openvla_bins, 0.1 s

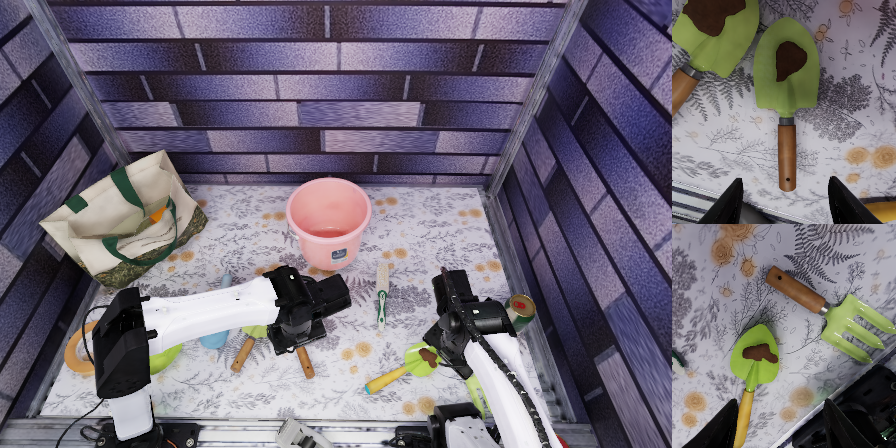R 235 263 764, 16 48 86, 66 60 -46, 60. L -83 247 807, -6 52 85, 93 -28 24, 60. Camera 881, 0 -64 -77

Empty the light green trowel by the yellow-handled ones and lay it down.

128 128 128 128 128 128 162 128 128 128 128 128 128 165
